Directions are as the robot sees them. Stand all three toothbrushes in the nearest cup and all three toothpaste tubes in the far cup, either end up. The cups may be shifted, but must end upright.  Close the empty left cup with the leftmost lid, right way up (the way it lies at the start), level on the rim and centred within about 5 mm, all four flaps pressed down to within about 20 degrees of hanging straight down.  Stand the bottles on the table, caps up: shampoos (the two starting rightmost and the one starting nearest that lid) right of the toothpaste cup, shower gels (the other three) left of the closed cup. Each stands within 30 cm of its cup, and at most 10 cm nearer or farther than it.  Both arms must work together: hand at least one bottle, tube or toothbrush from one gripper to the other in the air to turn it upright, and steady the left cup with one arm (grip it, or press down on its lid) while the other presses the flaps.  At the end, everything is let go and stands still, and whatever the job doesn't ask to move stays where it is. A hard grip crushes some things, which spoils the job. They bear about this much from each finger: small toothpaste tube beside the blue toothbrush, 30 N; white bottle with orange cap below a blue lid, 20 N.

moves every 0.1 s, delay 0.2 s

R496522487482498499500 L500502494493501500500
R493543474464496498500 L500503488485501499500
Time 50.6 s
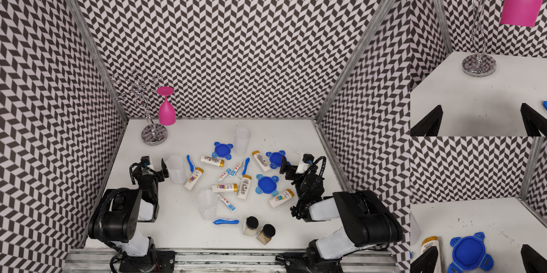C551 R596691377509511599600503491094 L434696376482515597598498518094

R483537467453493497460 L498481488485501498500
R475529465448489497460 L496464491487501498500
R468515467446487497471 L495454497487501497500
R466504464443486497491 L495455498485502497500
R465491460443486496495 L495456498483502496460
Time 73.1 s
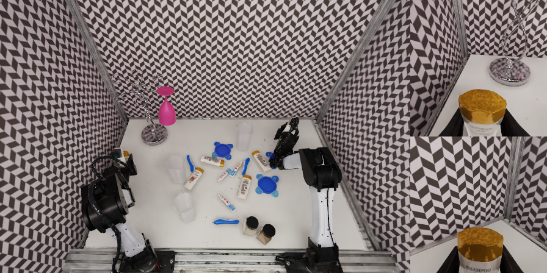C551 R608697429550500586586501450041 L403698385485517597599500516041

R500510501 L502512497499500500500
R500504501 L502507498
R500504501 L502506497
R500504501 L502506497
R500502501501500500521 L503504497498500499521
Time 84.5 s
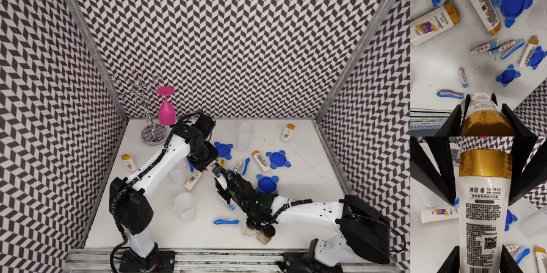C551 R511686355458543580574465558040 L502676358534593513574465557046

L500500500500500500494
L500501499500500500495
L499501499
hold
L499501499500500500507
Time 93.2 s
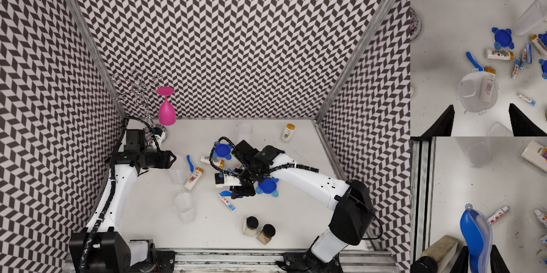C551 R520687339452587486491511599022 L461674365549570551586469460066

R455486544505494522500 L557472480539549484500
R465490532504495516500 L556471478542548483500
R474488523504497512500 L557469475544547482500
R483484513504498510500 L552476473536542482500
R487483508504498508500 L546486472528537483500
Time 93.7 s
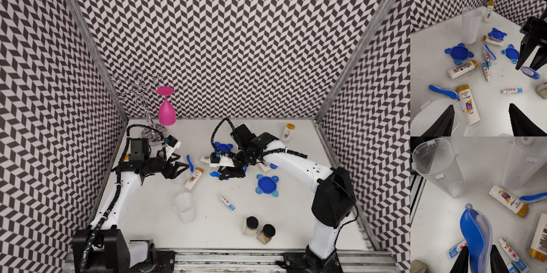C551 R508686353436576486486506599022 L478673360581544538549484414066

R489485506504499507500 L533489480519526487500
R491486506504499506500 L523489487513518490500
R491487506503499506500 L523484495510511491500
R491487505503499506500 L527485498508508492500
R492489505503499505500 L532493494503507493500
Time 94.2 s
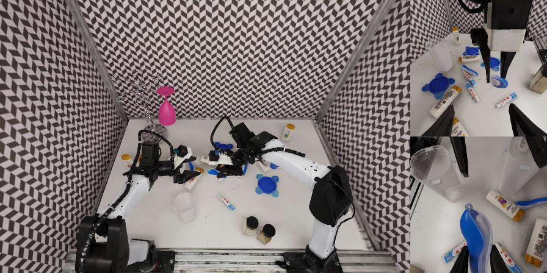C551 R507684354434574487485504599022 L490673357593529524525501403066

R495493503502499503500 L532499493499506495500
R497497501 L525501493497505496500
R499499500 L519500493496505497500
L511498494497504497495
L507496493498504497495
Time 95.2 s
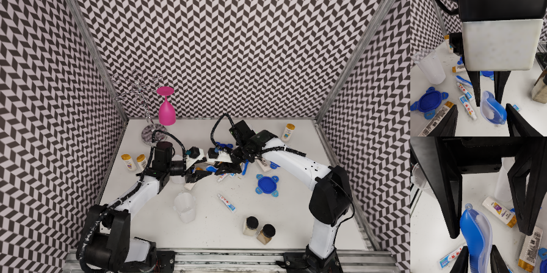C551 R505681356431571488484501599022 L501674356595525520520501402055

L503496493499503498494
L502496495500503498494
L501497496500502499494
L501497497
L500498499
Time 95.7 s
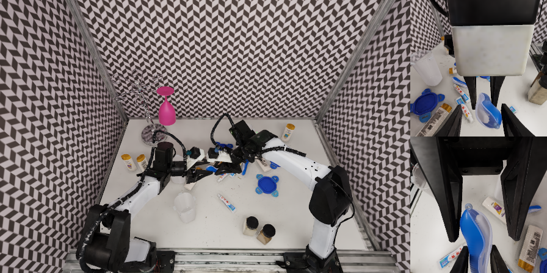C551 R505681356431571488483501599022 L502674355596524517517499402045

hold
hold
hold
hold
hold
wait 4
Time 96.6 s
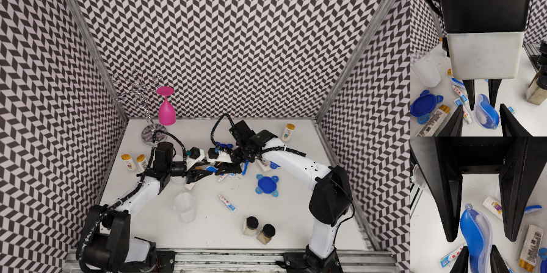C551 R505681355431571488483501599022 L502674354596523516517499401044

R500500500500501500490 L500499501500500500472
L500499501501500500472
L500499501501500500485
L499499502501499500490
L499499502501499500490
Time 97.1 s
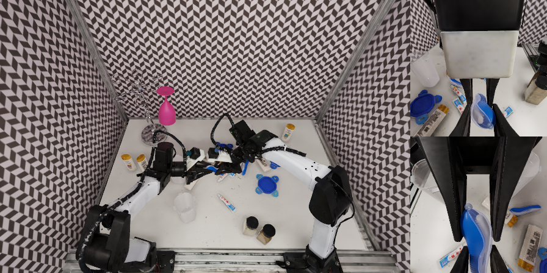C551 R505681356431571488484501599022 L502674354596524515516498401026

L500499502501499500490
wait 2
R503501497499500499515 L500499502
R504501495498499499515 L500499502
R513494493497499498511 L499500501500499500490
R521488492496499497500 L499502499498500501490
R528485503493509493500 L491507484489497507490
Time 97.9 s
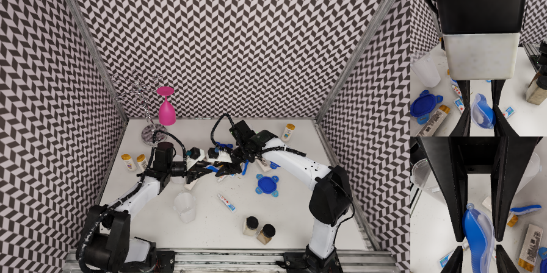C551 R505682355431572487484502599035 L502673355596523516517500401026

R532481514492519491500 L484512470481494513490
R531491519488530486500 L469504453476489522490
R530503519484538482500 L458499443474485529490
R529513517482544479500 L450489442475483536490
R529518519482548479500 L444487442475482540490
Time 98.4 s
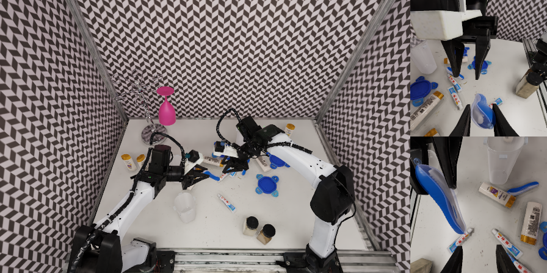C551 R515682360439579492508516598035 L496670345590539521526491404026

R529521521484551479495 L444494451480482542490
R530525522485553479495 L445503457485483542490
R531529522486555480500 L461518462487490535490
R531534522487556481500 L475524468488496527490
R531536522490556482500 L484524479489498517490
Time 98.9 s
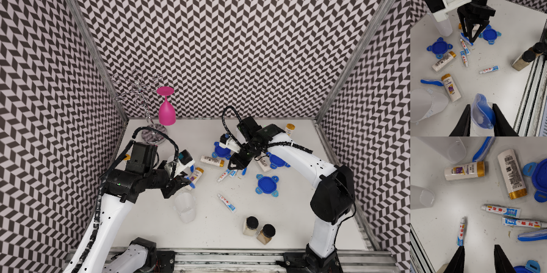C551 R525688367458591506565525572031 L479657331560572533548500412026

R530537522493556482500 L489517489492498510490
R530536523497557484500 L492510494494497506490
R530534524500557485500 L495508495495498504490
R528533521502553486500 L497507496495499502490
R526531520504549487500 L498506496495499502490
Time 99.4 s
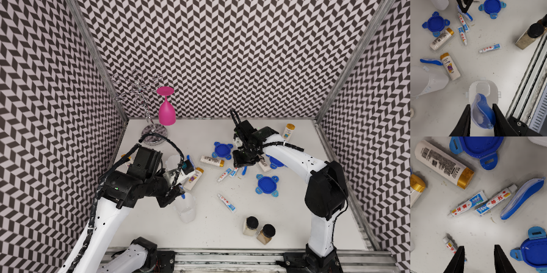C551 R536700373484598515598514512031 L476661327550581530548503413026

R522528515505540488500 L499505496495499501490
R519525511505533489500 L500504497496500501490
R514518507504522491500 L500502499
R510514505503514493500
R507510503502508494500
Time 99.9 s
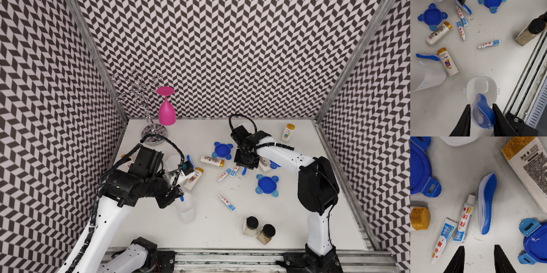C551 R543709377503598520594504465031 L475663326548584527549500413026

R506508501501504494500
R505508500501502495500
R505507500500501495500
R504507499500500495500
R504506499500500495500
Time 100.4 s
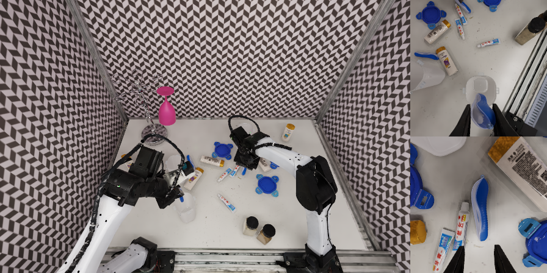C551 R543710378505598521591504459031 L475663326548584526549500413026

R504505499500499495500
R503504499500499496500
R503502499
R502501499
hold
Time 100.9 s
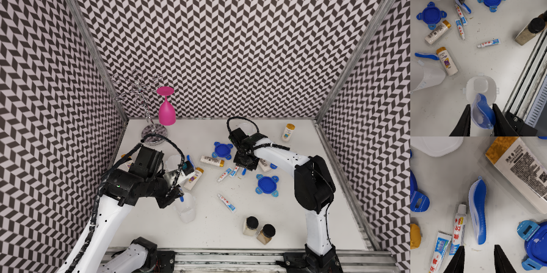C551 R544712378510597522591500459031 L475663326548584527549500413026

hold
hold
R497505505501500502500 L502504508504498500490
R494510510503499503500 L504509515507496501490
R496521509502499502500 L506527515505496504490
R498528507 L507545511502496508490
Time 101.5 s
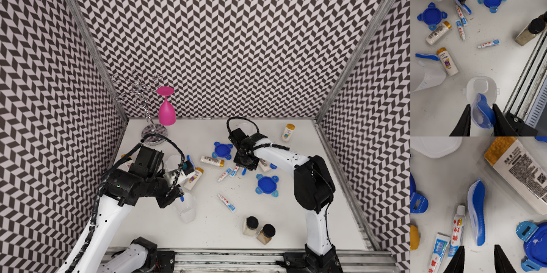C551 R544713379510597522591500459031 L476663327548583529549502413026

R499528506 L506551509501497509490
R499524506502500502500 L505548509502496509490
R498517507502500502500 L503540511503496507490
R500514505501500502500 L503537510503496506490
R500510505 L501535509501497506490
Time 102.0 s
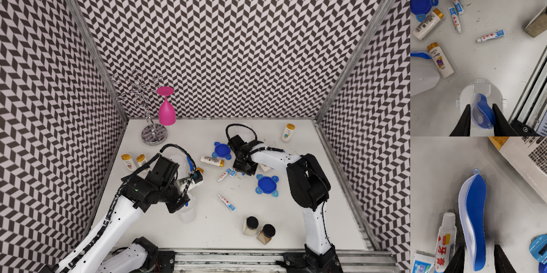C551 R545723378511597521591498460031 L480681327540588526547505412026

R500511505 L499535506499497506490
R499511504 L498527504499497505490
R499511504 L497520502499498504490
R499511504501500501479 L495514500499498504514
R500510505501500501479 L494512498498498504505
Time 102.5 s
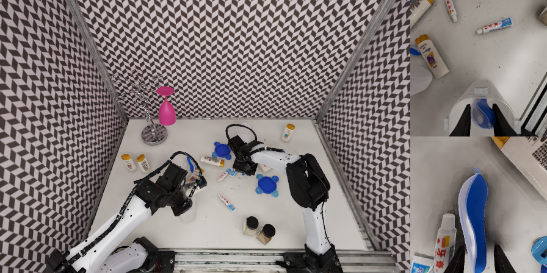C551 R545723378511597521592498460031 L480691328536590525548506412026

R504509501499501500489 L489506489495499506500
R505508497497501499491 L484500481492500507495
R506498494496500498491 L495480486487501499500
R508487491496500498491 L508459495485503490500
R496461502505495503490 L520452518476498482500
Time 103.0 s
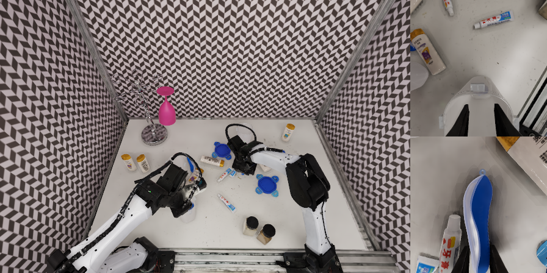C551 R544723379510597522592500460020 L479690325533592520547502412030

R484436512514490507490 L525457532467494478500
R470419508525478511490 L529463546463492473530
R456407502534468514490 L534464551463491469530
R449414487537461513490 L531470550468490467517
R446426481538458510490 L529474549472489466500
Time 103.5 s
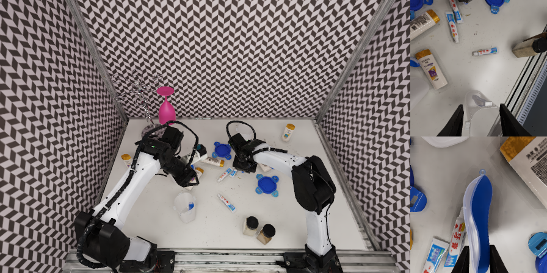C551 R540712377501594534597508475020 L488673347556583498553462424059

R448437480539459508490 L519489530477491475500
R449438480540460508490 L511498515481494484500
R450438480540463508490 L506498501488497491500
R451436480540465510490 L503495497492498494500
R457442482535471510490 L501496496494498496500
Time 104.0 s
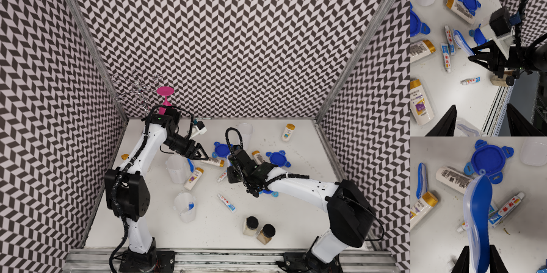C551 R523699363471577557594511532020 L495669363576564489546434441060

R464449483530476509490 L500498496495499497500
R472456489523483508490 L500499496495499498500
R479462492517488508490 L499500496495499499500
R486463498513493508490 L500499500497499499500
R490464501510496509490 L501499504500498499500
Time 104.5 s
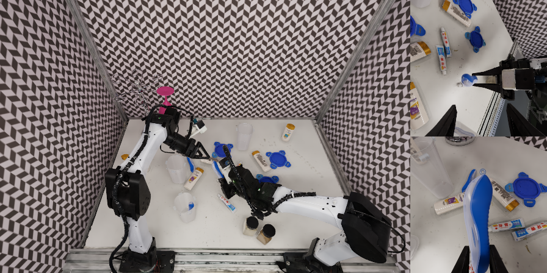C551 R512694354452562562579500561020 L496668362578561488545431443060

R491464502509498509490 L508503506502498498500
R492465502508498509490 L515508507503498498500
R492466502507498509490 L521516501501499499500
R493467502506498509490 L525520493499501500500
R493471502505499509490 L521515490
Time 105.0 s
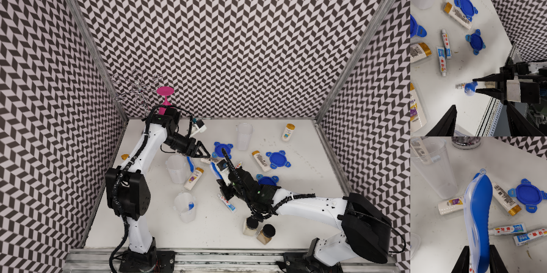C551 R511692354451560563578498563020 L498670364579560489546430446060

R494480501504499506490 L515510490500502501500
R495491500502499503490 L507502495502500501476
R497497500 L503498497503500500476
R498499500 L501499497503500501487
L501499496503501501500
